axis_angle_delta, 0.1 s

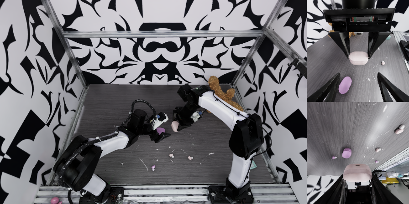R 308 -64 148, -13 37 -92, -95 -30 2, 58. L 289 -2 148, 28 -87 -42, -95 -31 1, 85. Camera -115 73 879, 62 -1 -78, -1 -100 1

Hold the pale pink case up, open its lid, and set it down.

right position: 0.1 0.2 0.5; rotation: 0.90 -0.43 0.07 1.0; gripper: 5.4
left gripper: 8.5
